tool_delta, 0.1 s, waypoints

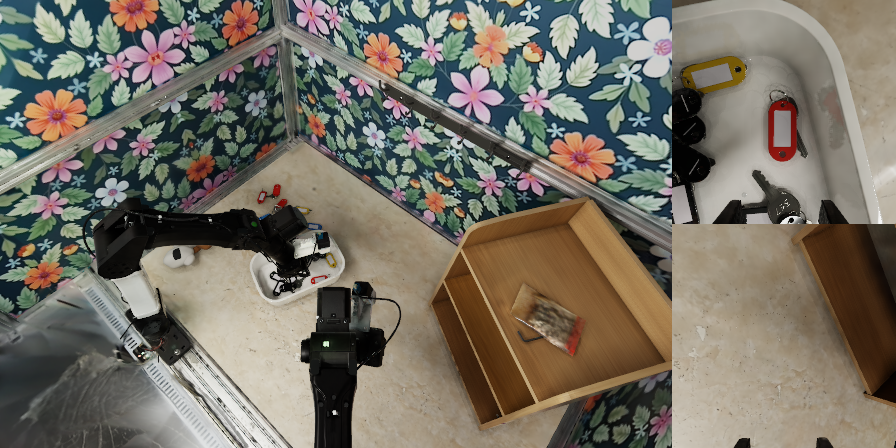R 80 796 242, 50 82 30, 86 -43 -27, 33. L -82 922 479, 45 89 4, 21 -6 -98, 35. Camera 1010, 0 83 56, 100 0 0

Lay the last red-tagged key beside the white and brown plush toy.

R500500500501499500501 L500499544500500500501
